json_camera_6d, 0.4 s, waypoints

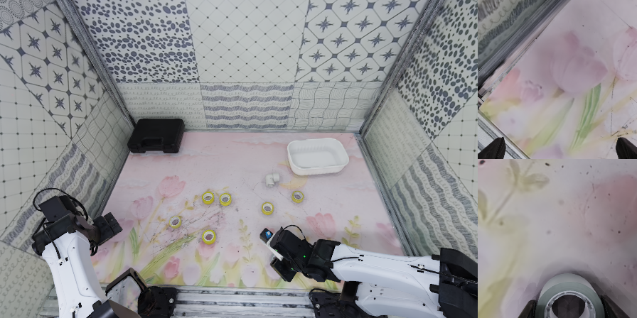R 131 329 738, -27 37 89, 66 -60 46, 46. L -427 240 689, -25 34 91, 75 -53 40, 93. Camera 805, -3 -63 -77
{"right": {"position": [0.131, 0.329, 0.738], "rotation": [-0.698, -0.711, 0.086, 0.662, -0.595, 0.455], "gripper": 0.046}, "left": {"position": [-0.427, 0.240, 0.689], "rotation": [-0.614, -0.779, 0.126, 0.749, -0.525, 0.404], "gripper": 0.093}}

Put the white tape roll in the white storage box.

{"right": {"position": [0.147, 0.225, 0.705], "rotation": [-0.647, -0.756, 0.104, 0.716, -0.555, 0.422], "gripper": 0.028}, "left": {"position": [-0.426, 0.240, 0.689], "rotation": [-0.614, -0.779, 0.126, 0.750, -0.525, 0.403], "gripper": 0.093}}
